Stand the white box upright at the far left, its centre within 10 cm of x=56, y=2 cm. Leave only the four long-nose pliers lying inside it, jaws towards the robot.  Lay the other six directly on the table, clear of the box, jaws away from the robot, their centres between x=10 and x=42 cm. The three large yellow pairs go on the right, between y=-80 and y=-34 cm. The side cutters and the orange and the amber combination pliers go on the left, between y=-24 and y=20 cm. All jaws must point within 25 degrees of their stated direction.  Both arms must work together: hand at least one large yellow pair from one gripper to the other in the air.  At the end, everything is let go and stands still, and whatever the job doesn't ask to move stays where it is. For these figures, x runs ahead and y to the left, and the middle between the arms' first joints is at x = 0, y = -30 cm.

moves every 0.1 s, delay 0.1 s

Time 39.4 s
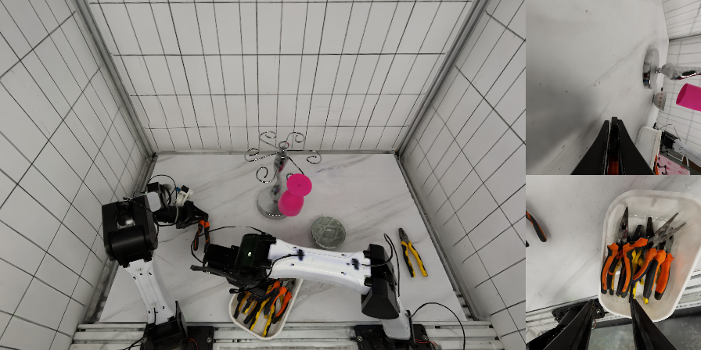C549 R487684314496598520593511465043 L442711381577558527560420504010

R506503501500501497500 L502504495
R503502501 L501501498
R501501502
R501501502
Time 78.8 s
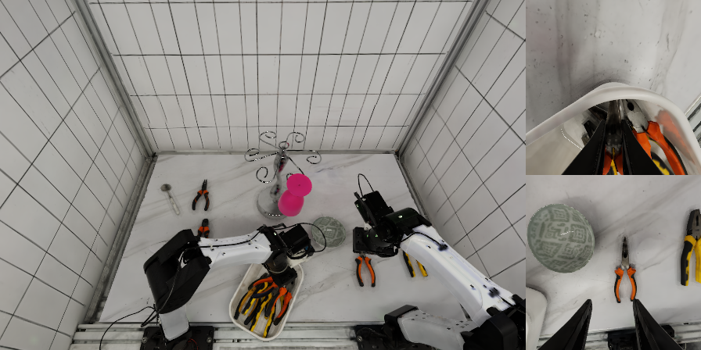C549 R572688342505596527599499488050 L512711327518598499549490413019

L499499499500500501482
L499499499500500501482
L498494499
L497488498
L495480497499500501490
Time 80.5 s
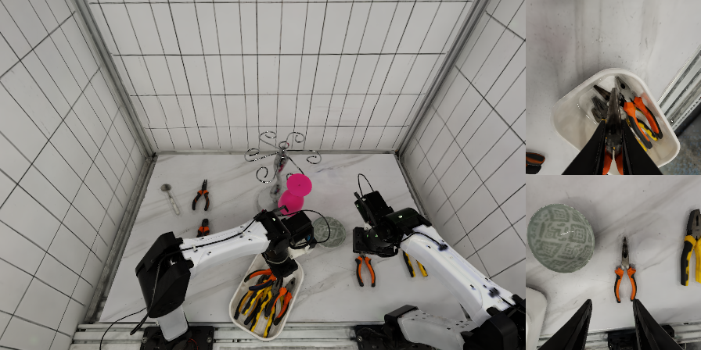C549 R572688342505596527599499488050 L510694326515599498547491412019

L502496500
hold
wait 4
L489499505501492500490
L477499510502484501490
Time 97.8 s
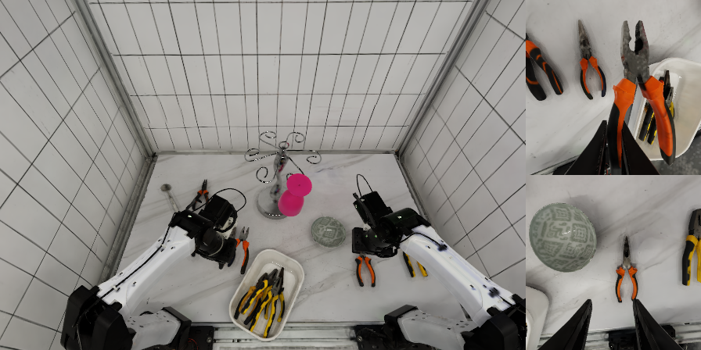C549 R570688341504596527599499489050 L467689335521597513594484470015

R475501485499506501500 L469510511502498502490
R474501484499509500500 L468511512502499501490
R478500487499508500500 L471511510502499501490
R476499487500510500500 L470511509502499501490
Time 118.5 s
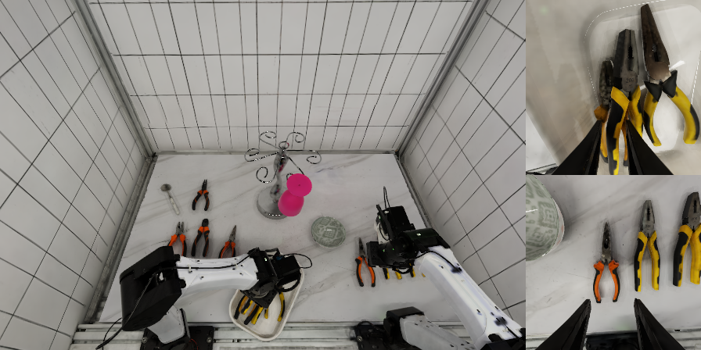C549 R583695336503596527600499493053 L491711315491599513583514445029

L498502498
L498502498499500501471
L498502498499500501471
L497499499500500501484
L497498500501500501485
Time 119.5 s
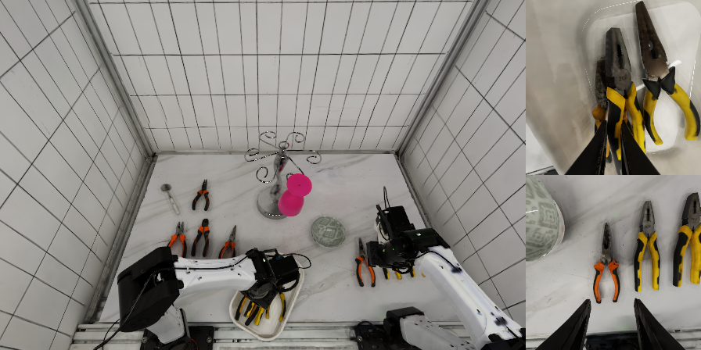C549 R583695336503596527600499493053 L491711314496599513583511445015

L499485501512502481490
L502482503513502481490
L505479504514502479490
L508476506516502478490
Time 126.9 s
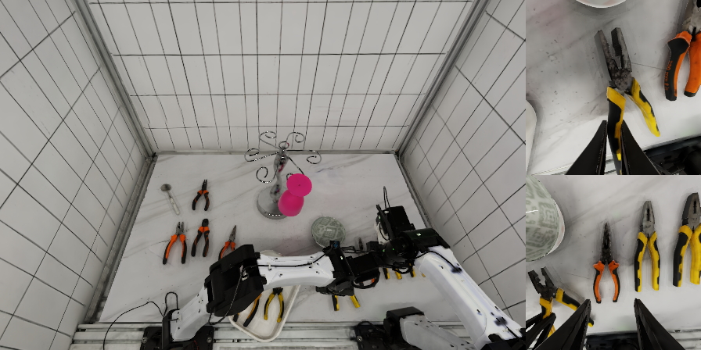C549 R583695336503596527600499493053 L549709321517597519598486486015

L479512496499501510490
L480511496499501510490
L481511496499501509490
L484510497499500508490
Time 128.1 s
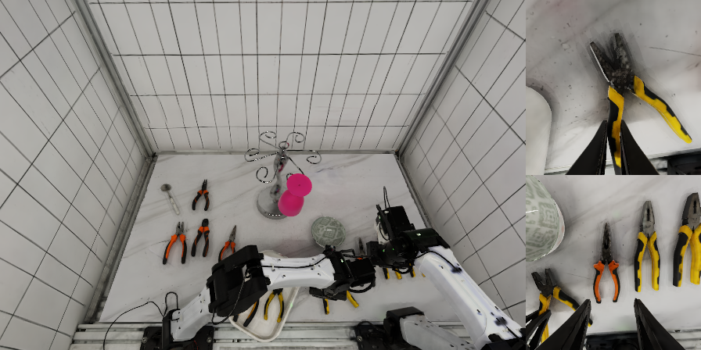C549 R583695336503596527600499493053 L543714319505599516599497484015

L506494502501498497490
L506494502501499497490
L506494503501499497490
L506494503501500497490
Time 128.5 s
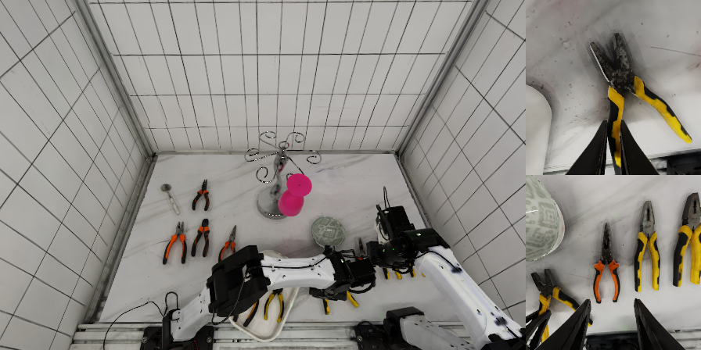C549 R583695336503596527600499493053 L543714319505598517599497485015

L506495502501500497490
L506495502501507494490
L505495502500513492490
L505495502500519490490
L506494502499523488490
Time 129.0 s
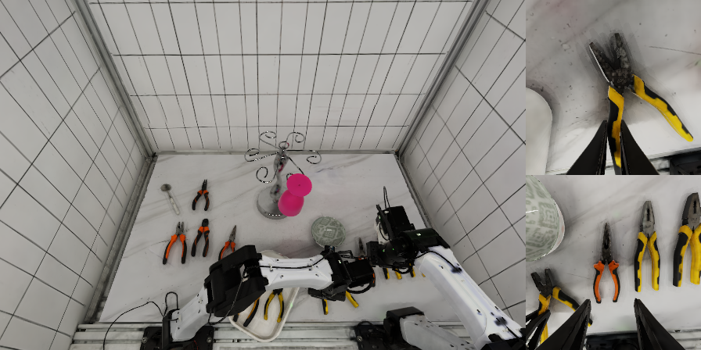C549 R583695336503596527600499493053 L542714319508598517598496480015

L508494502498518490490
L511494501498513491490
L513494500498508492490
L513494499498506492490
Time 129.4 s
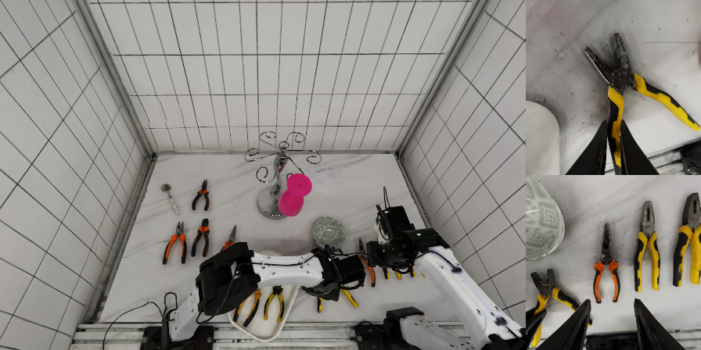C549 R583695336503596527600499493053 L540714320513598516594493468015

L513493498498505493490
L512493498498505493490
L512493497498504493490
L511493496498503494490
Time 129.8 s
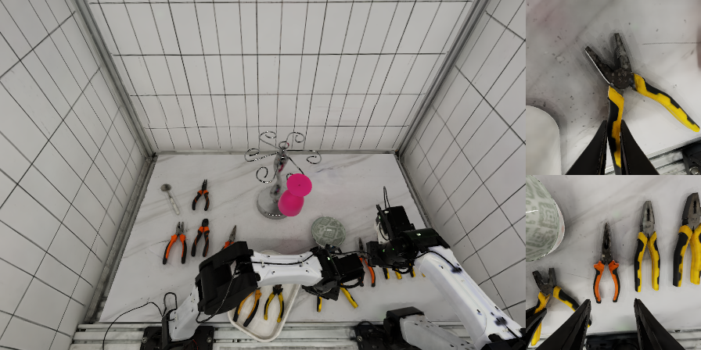C549 R583695336503596527600499493053 L540714320514598515594492466015

L511493497499502495490
L510493498499501495490
L509494500500500495490
L508494501500500496490
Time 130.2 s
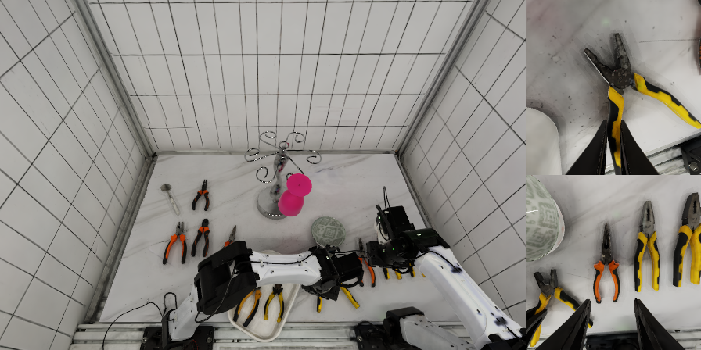C549 R583695336503596527600499493053 L541714320516598513593490464015

L506495502501499497490
L502496503
L501496504
L501496504
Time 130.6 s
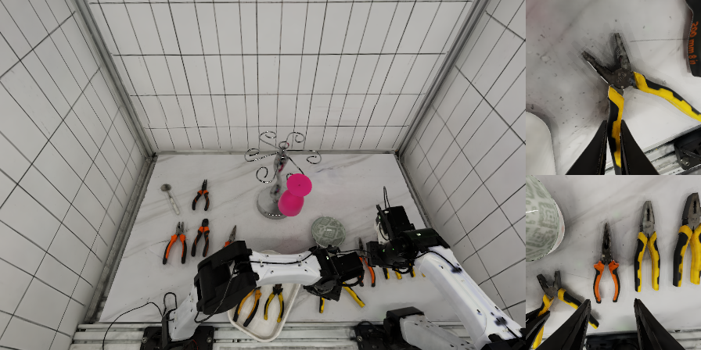C549 R583695336503596527600499493053 L543714319519598511592487463015

L500497503
L500499503
L500499503
L500499503
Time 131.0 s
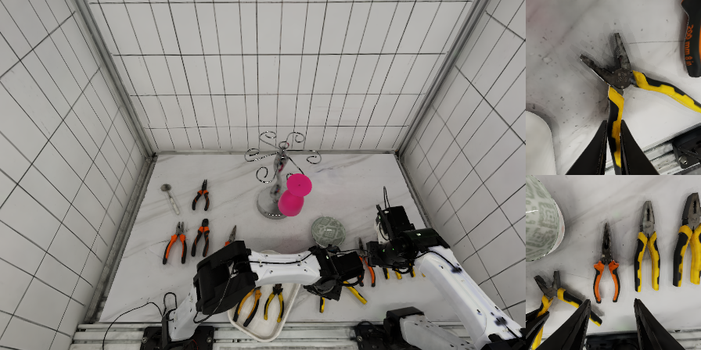C549 R583695336503596527600499493053 L543713319519597512592486463015

L500499502
hold
hold
hold
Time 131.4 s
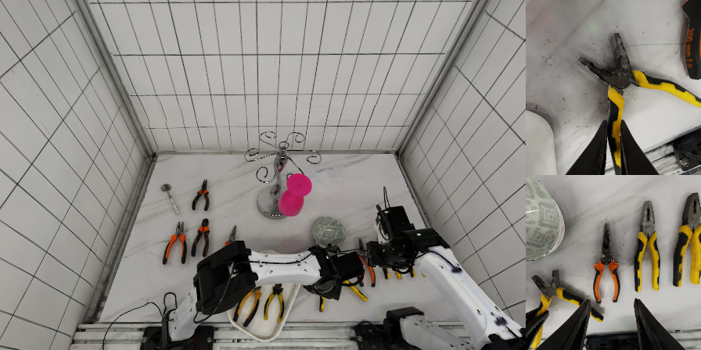C549 R583695336503596527600499493053 L543713320519597513592487464015

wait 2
L507497499503499496490
L514495498505498493490
L518494498508497489490
L518496497509496486490
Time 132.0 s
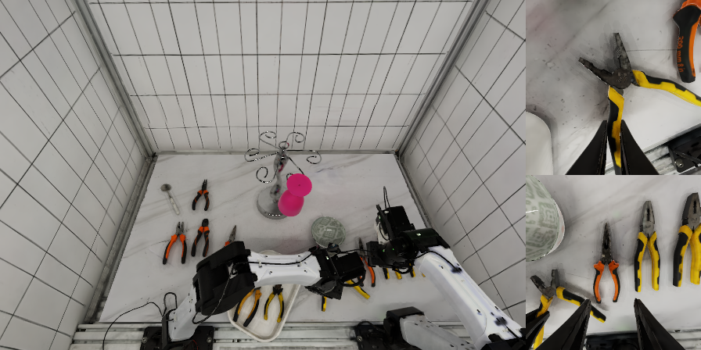C549 R583695336503596527600499493053 L545712320522596516592485465015

L513499498510495485490
L511500501511494484490
L511499503512494483490
L512498505512494482490
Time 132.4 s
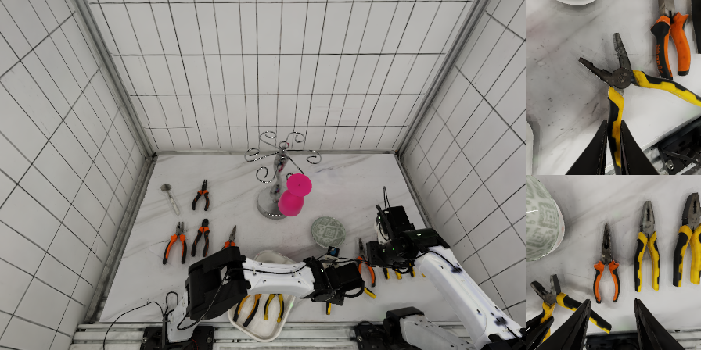C549 R583695336503596527600499493053 L547711318533591526591477466015

L512500505506493488490
L511503505500493494490
L510505505496493499490
L508509503493493503490
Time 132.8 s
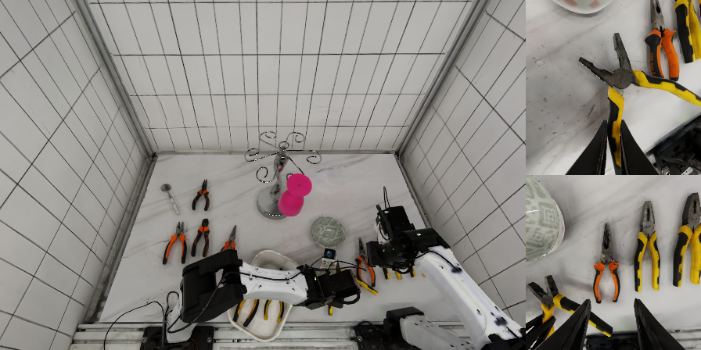C549 R583695336503596527600499493053 L548711319539586532590470470015

L504518500491494507490
L498528498489494511490
L492531498490496511490
L491528498493497509490
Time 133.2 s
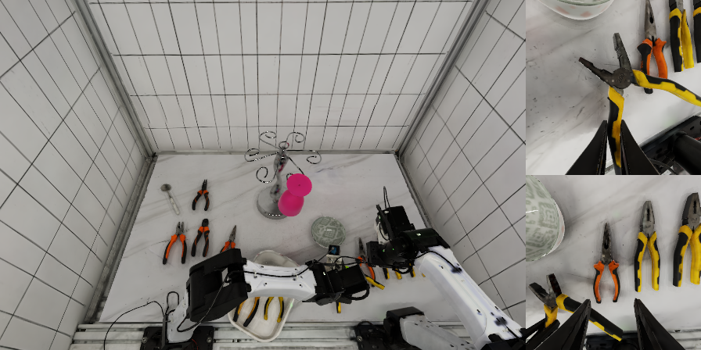C549 R583695336503596527600499493053 L552709319537588530592469477015

L492523498495499506490
L495519498496500505490
L497519499497500504490
L497518499497500504490
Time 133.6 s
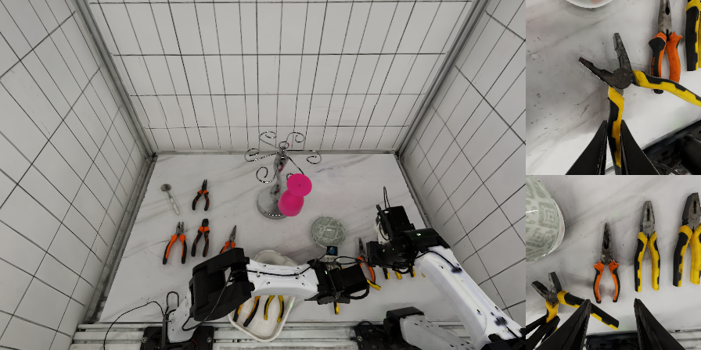C549 R583695336503596527600499493053 L551711319534590527594471480015

L498516500498500503490
L499511500
L500504500
hold
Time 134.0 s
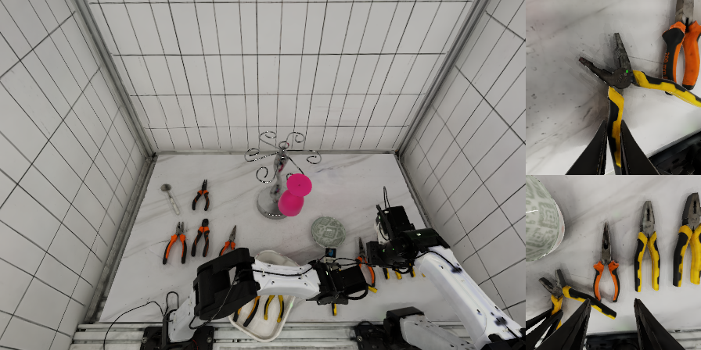C549 R583695336503596527600499493053 L550715319531592526595474481015

hold
L494501499500502503490
L488500499501504505490
L488501499501504505490
L484501498501505507490
L480501497501506509490
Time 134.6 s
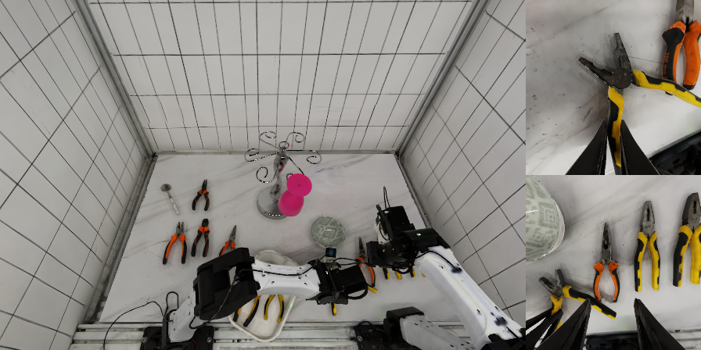C549 R583695336503596527600499493053 L550715319531592525594474480015

L477501497501506510490
L477501496501506510490
L475502496501506511490
L473503496501506511490
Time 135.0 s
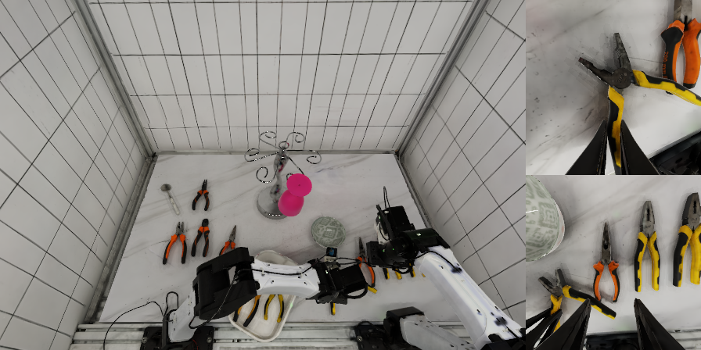C549 R583695336503596527600499493053 L549715319530592525594475477015

L471504496501506512490
L470505496501506512490
L471505496500505512490
L472506496500503511490
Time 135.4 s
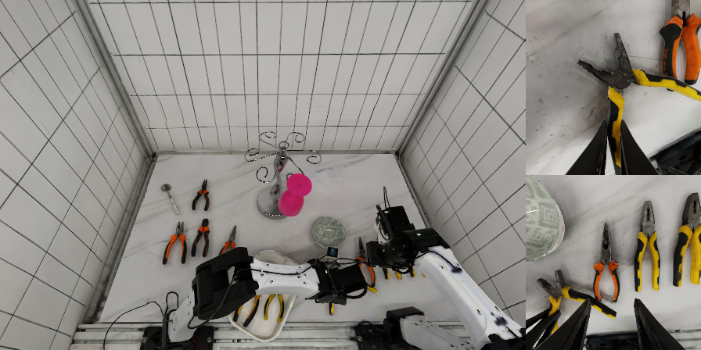C549 R583695336503596527600499493053 L549714319530592525594477473015

L473506496500502511490
L473506496500502511490
L473506496500502511490
L473506496500502511490
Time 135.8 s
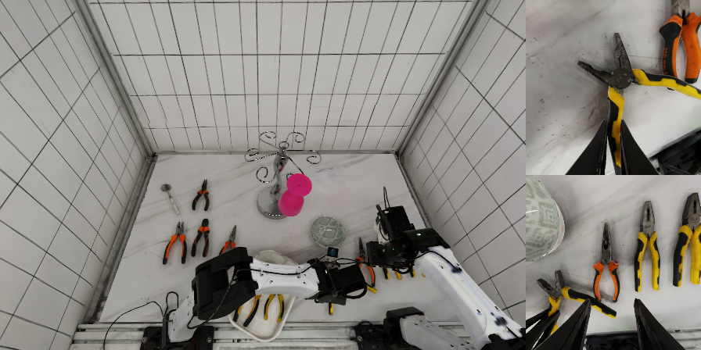C549 R583695336503596527600499493053 L548714319529592525593478472015

L475506497500501510490
L480505498500501508490
L494498501
L499496502
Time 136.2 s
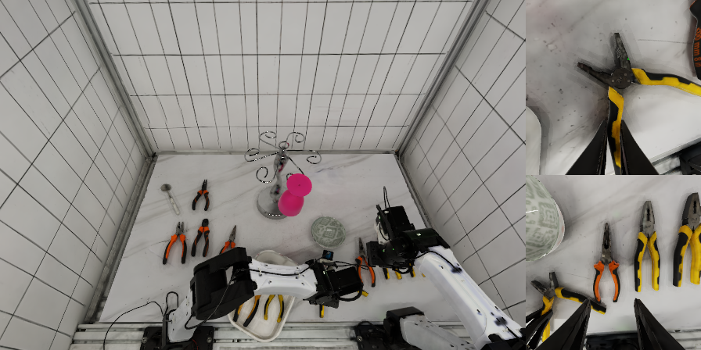C549 R583695336503596527600499493053 L542716318521595523595486470015

L501497502
L502497502
L503497502
L503497502
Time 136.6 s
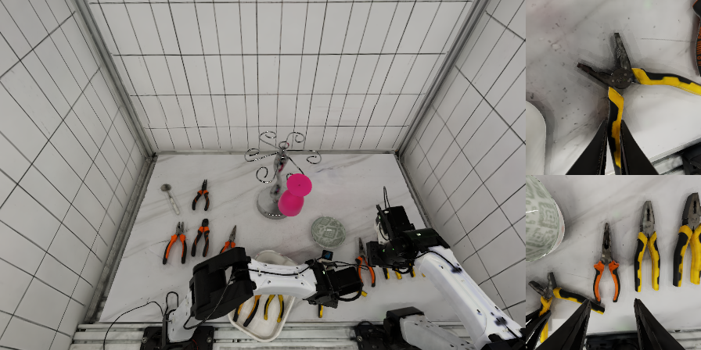C549 R583695336503596527600499493053 L541716318520595523595488470015

L502498502
L503498501
L503498501
L503498501
L503498501
L503498500500500498514
L503499500500500498514
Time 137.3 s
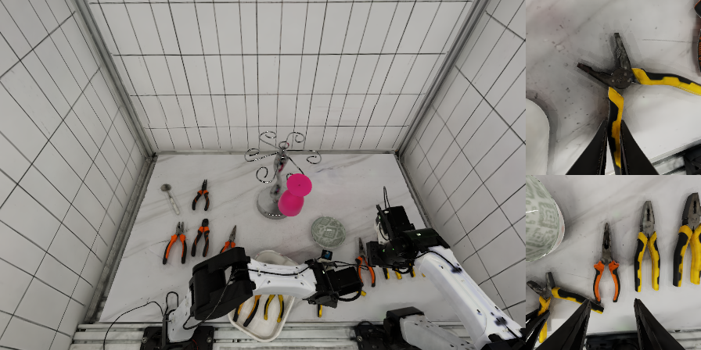C549 R583695336503596527600499493053 L540716318519595524595488470015

L503499500500500498512
L501504498
L498508497498500502500
L497509496497500503500
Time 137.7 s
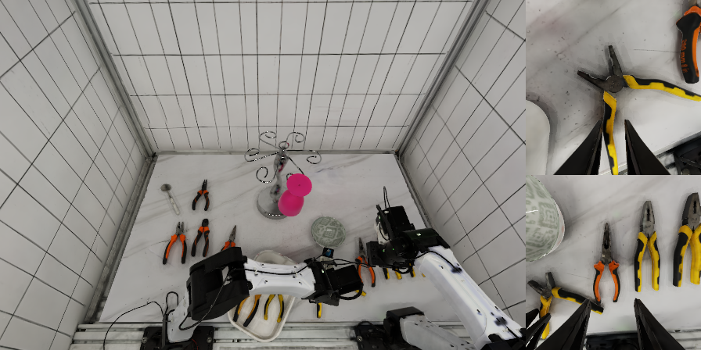C549 R583695336503596527600499493053 L542713319523594526594485470027

L494494494497500503500
L491480492497500503500
L490465490498500502500
L495464492
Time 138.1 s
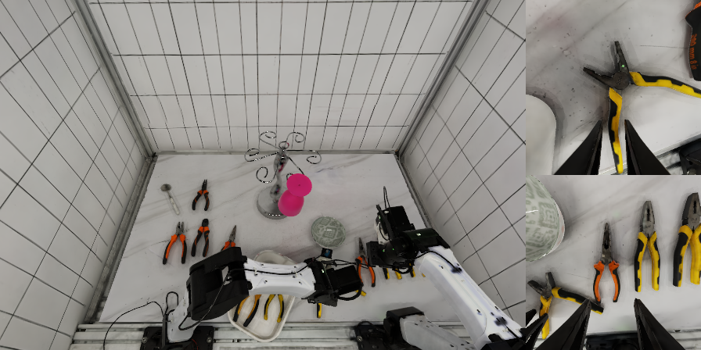C549 R583695336503596527600499493053 L540713318519595526595489471027

L493457491
L486459490
L481457487
R492500496500496500500 L472462487497503502506
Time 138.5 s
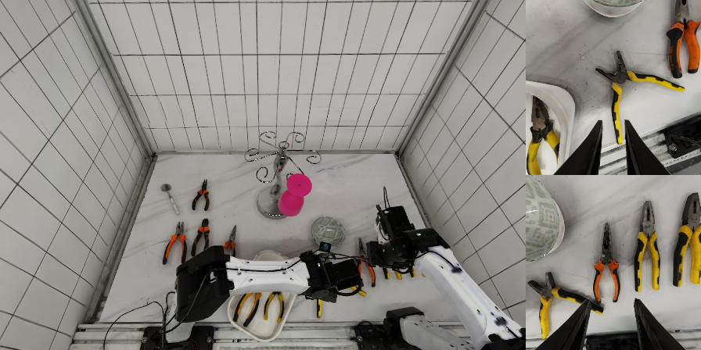C549 R583695336503596527600499493053 L537701318521594526595487471027

R483500491500493500500 L465469486497506504506
R476500486501490500500 L457478486496508506500
R485501488500494500500 L465492487496507507500
R489502487499496499507 L464499488496508508505
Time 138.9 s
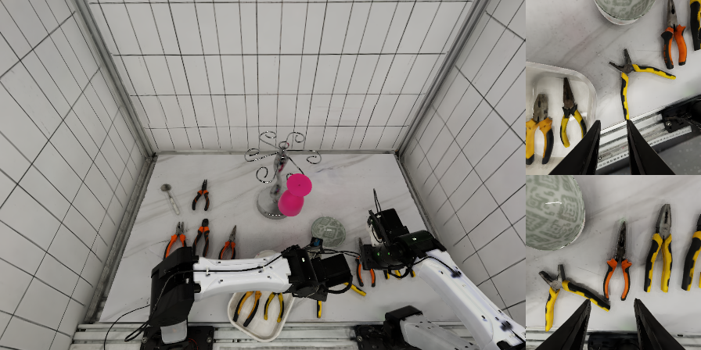C549 R576695334499596529600500504053 L528690315521595525594487468032

R489503488499496499507 L461503490496508508500
R484503485499494498500 L453503490496509508500
R491503488499497498500 L465498492496507505500
R491502489499497498500 L466497492496508505500
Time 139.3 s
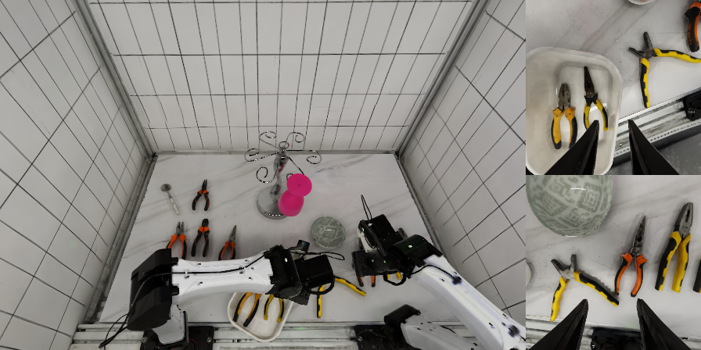C549 R570695330495596529599501513059 L516691313516596522593493464036

R491503489500497498500 L464499491496509506500
R486503487500494497500 L455502490496509507500
R492502491500497497500 L465501491496508506500
R493502492500498497509 L466500491496508506509
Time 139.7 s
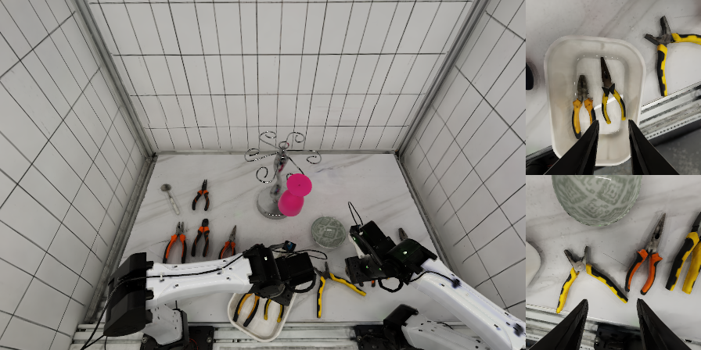C549 R565695327492596529598501522059 L504690312514597519591495459036

R493502492500498497509 L466501491496508506509
R490502491500497498500 L463502490496508506505
R492502493501498498500 L466501491496507506500
R496502496 L476501492496506505500
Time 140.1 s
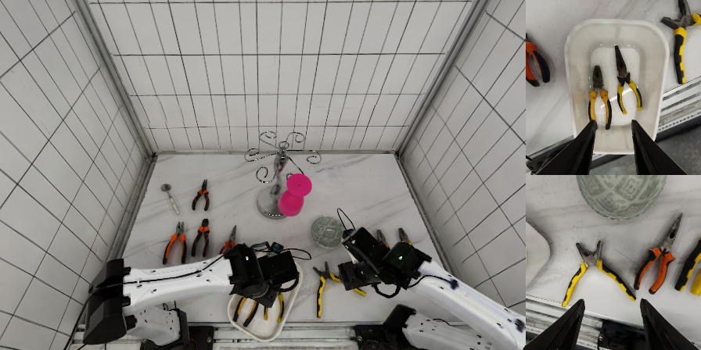C549 R560695323490596528596501528068 L495689311511598518589498454044

R496502496501499497500 L485502493496505504500
R495502497501498497500 L491503493496504503500
R494502496501498497500 L495502493497503503500
R495501498501499498500 L496502494497502502500
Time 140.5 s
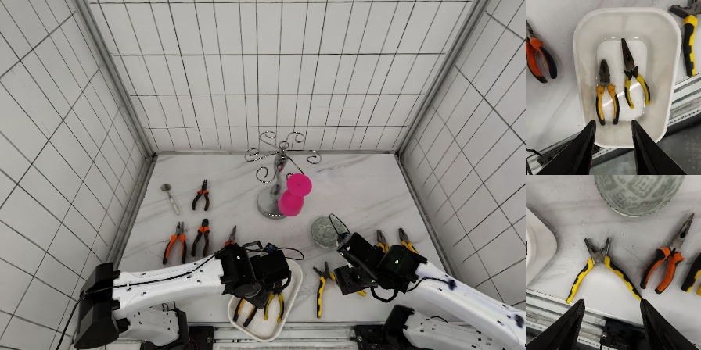C549 R557695321490596527595501532068 L491689310510598516588499452044

R495500499502499498500 L496501494497502502500
R495499500 L497501494497502502500
R494499500502499499500 L497501495498502502500
R495498501502499499500 L498501497
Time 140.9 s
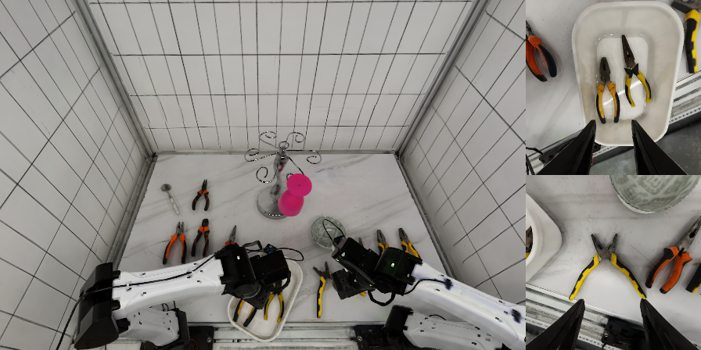C549 R555696319490596526593500536068 L490690309509599515587500451044

R497497503 L499500498
R498497504503501499500
R499497505503502499500
R499497506503502500500
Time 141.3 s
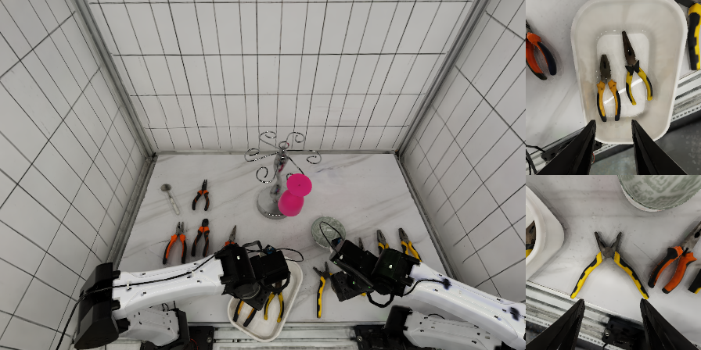C549 R554696318489596526593500538068 L490690309508599514587500450044

R500497506503502500500
R500497506503502500500
R500497505
R499497504
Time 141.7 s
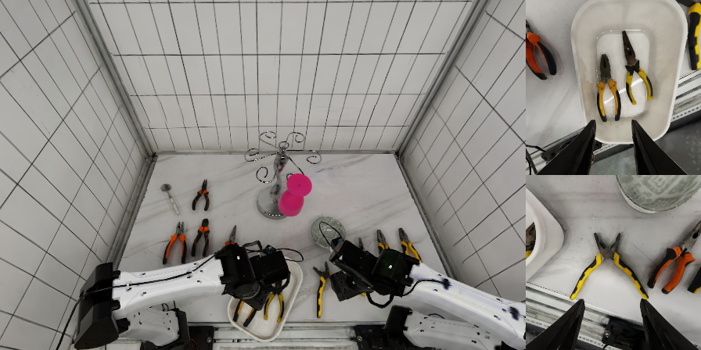C549 R554696319490596527593499537068 L490690309508599514587500450044

R499497503
R499498502
hold
hold
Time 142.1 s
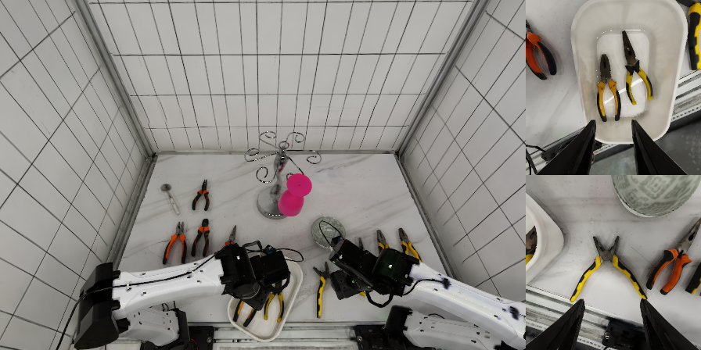C549 R554695319490595529593499536068 L490690309508599514587500450044

hold
R493507511501499500500 L501513497500494498490
R486515522501497500500 L501527493500489497490
R485516522501497501500 L500528492500489497493
R482520525502495501495 L504529494501487495490
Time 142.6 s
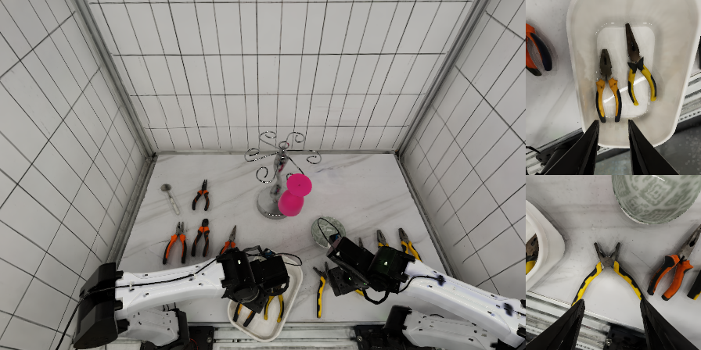C549 R552697323491595530594498535068 L488695307506599513588501453035

R479522525503494503495 L508528497503485493490
R483520521502494503500 L508524499503486494495
R487526515500495502500 L507521502503490495500
R490526511500496502500 L508518506503493496500
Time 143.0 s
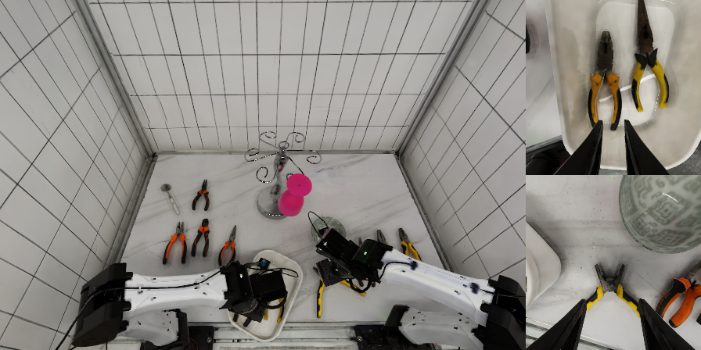C549 R547703331490594532593497537063 L488703304507599513593499462026

R493526507499496502500 L506519506502495497500
R495524505499497501500 L505519506502496498500
R495520503499497502500 L504518506502497499500
R496519501499497501500 L504517506502497499500
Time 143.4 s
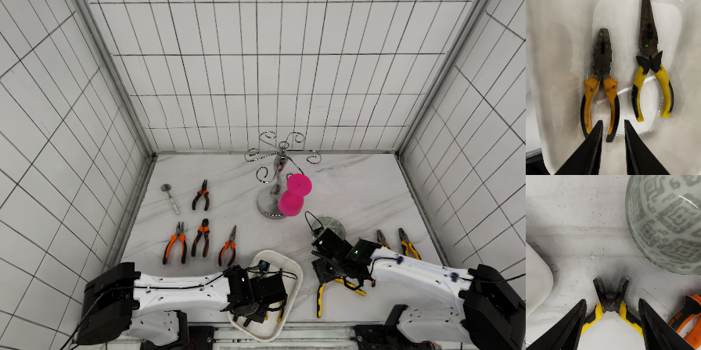C549 R545709334489594533592497538063 L489709305509599514593497465026

R499516499498497501500 L503513506502498499500
R500514498498497501500 L502511506502498499500
R501514497498498501500 L501510507502498499500
R501515496497498500500 L500512506502498500500
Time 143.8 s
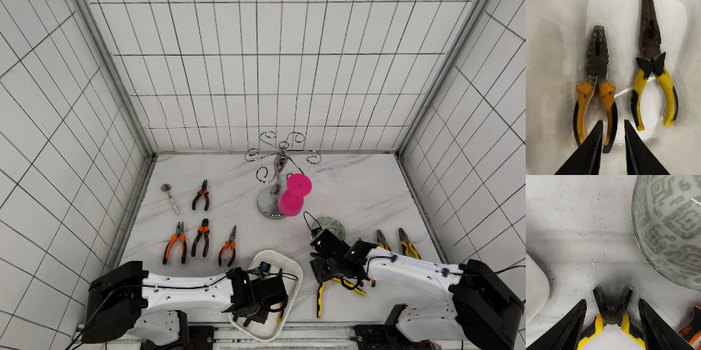C549 R544712336488593534592498539063 L490712305510598514594496465026

R501517496497498499500 L499513506
R501516496497498500500 L500513506
R502513495497498500500 L500510506
R503510495497498500500 L499507505
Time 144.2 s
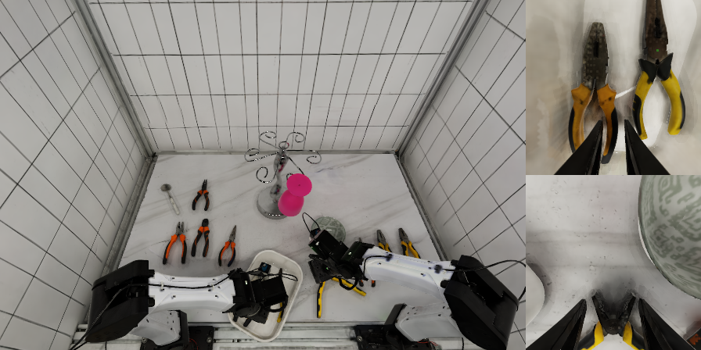C549 R543714337488593534592498539063 L491715306510598514594495466026

R503509494497498500500 L499504505
R503509494497498499500 L497504504
R503509493496497499500 L497504504
R503509492496497499500 L497504504
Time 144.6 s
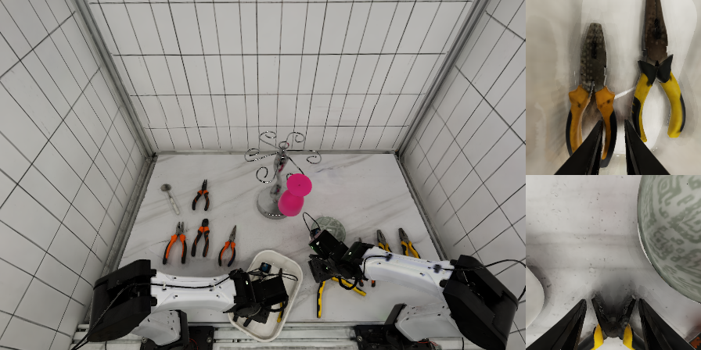C549 R543714337487593534592498539063 L491715306510598514594495466026

R503508493497498499500 L497503504
R502505495 L498502502
R501502498
hold
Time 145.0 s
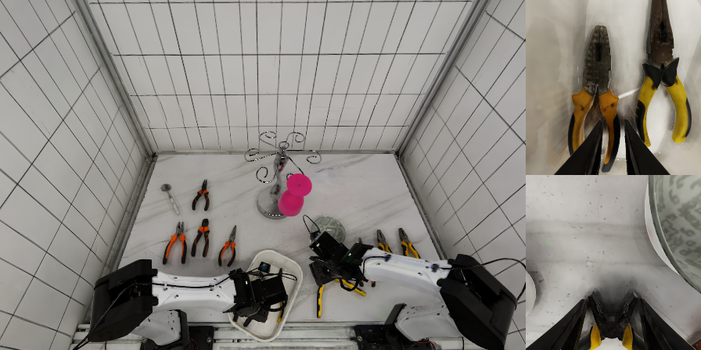C549 R544716335488594531592498540063 L490716307510598516594496467026

hold
hold
hold
R500500500500500500460 L500500500500500500474
R500500500500500500460 L500500500500500500474
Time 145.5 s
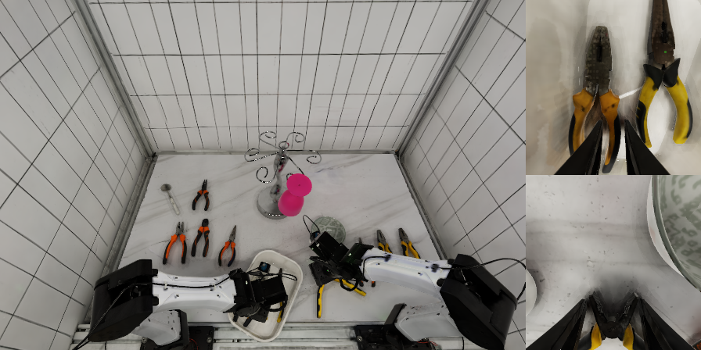C549 R544716335488594531591499541054 L490716307509598516594497467021

R500500500500500500460 L501500499500500500484
R501500499499500500476 L501500499500500500484
R501500499499500500479 L501500500499500500484
R501500499499500500479
